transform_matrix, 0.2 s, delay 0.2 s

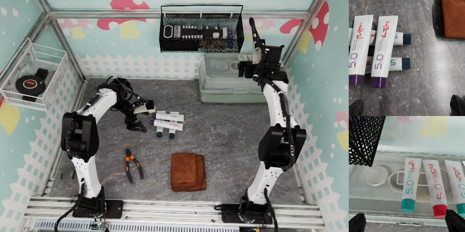R 561 -331 305, 85 7 -52, 10 -100 2, 94. L 366 138 124, -6 -60 -80, -100 0 8, 93. Camera -167 -17 970, 56 2 -83, 3 -100 0
right matrix: 0.519 0.097 0.849 0.561 0.067 -0.995 0.073 -0.331 0.852 0.019 -0.523 0.305; gripper: 0.094
left matrix: 0.043 -0.997 -0.062 0.366 -0.800 0.002 -0.600 0.138 0.598 0.075 -0.798 0.124; gripper: 0.093

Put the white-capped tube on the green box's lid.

right matrix: 0.523 0.100 0.846 0.549 0.072 -0.995 0.073 -0.330 0.849 0.023 -0.528 0.314; gripper: 0.093
left matrix: 0.043 -0.997 -0.061 0.366 -0.800 0.002 -0.600 0.139 0.598 0.075 -0.798 0.124; gripper: 0.094
